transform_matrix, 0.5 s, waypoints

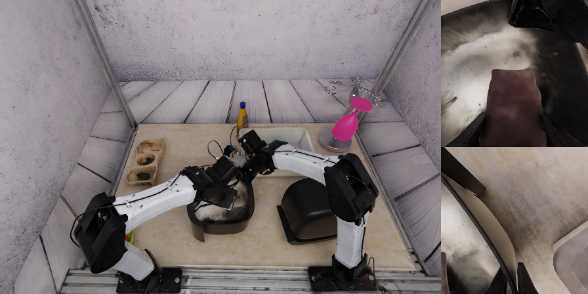R 345 0 101, 23 40 -89, 80 -59 -6, 9. L 231 63 137, 33 -24 -92, -40 -91 9, 53. Camera -176 53 880, 65 2 -76, 0 -100 -3
right matrix: 0.553 0.802 0.225 0.345 0.700 -0.594 0.397 0.000 0.452 -0.061 -0.890 0.101; gripper: 0.009
left matrix: 0.859 -0.395 0.326 0.231 -0.331 -0.914 -0.235 0.063 0.391 0.094 -0.916 0.137; gripper: 0.053

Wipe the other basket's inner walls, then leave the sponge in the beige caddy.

right matrix: 0.557 0.806 0.200 0.340 0.704 -0.586 0.402 0.002 0.441 -0.083 -0.894 0.100; gripper: 0.000
left matrix: 0.204 -0.936 0.287 0.227 -0.905 -0.293 -0.309 0.056 0.373 -0.197 -0.907 0.145; gripper: 0.013
